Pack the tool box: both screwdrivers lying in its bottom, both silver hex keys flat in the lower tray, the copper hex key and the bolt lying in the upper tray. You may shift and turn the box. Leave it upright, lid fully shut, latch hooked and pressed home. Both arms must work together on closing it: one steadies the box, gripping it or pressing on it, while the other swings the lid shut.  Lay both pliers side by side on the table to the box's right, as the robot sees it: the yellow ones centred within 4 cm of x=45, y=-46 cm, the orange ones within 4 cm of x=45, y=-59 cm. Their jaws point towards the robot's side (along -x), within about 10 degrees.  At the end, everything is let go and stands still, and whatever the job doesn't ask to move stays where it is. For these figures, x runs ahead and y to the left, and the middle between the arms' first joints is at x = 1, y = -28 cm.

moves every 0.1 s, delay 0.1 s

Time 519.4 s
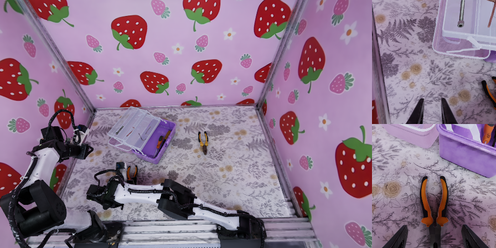C551 R420712338493572569600500510070 L372686363516582555597498475022

R500496500
R500496500
R500497501
hold
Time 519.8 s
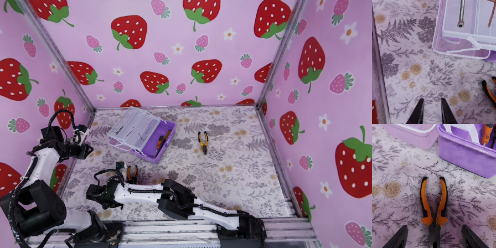C551 R420712338494572569600500510070 L372686363516582555597498475022

hold
R500509504500499501500
R500517507
R500522508
R497515508500498502500
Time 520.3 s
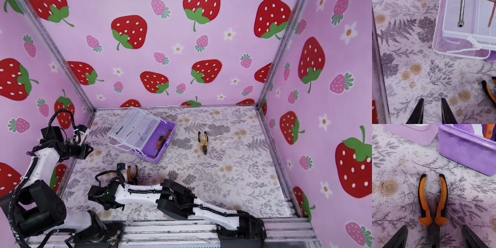C551 R421716338494572569599499510070 L372686363516582555597498475022

R496512509500498502500
R497513508
R498512507
R498514505
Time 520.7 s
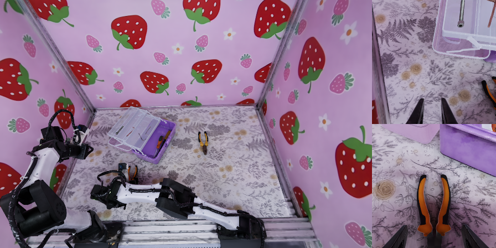C551 R419718341492572569599501511070 L372686363516582555597498475022

R500517505
R500517504
R501519503
R502521503
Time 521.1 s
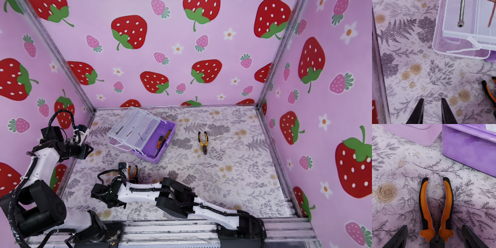C551 R419718342491571570599502511070 L372686363516582555597498475022

R502521502498499498500
R503520502498499498500
R502517502498499498500
R502516501498499498500
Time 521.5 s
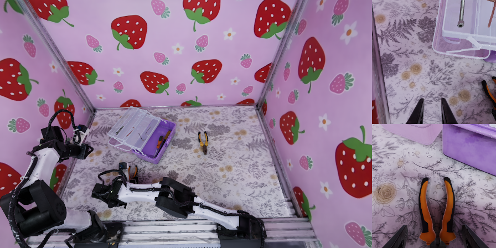C551 R419720342491571570599503511070 L372686363516582555597498475022

R502515501498498498500
R502515501498498498500
R502514500498499498500
R500509499
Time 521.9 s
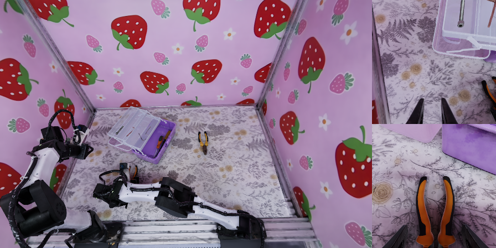C551 R420722343492571570599501511070 L372686363516582555597498475022

R499505498498499500460
R498500498499499500460
R499498499499499500460
R499498499500500500460
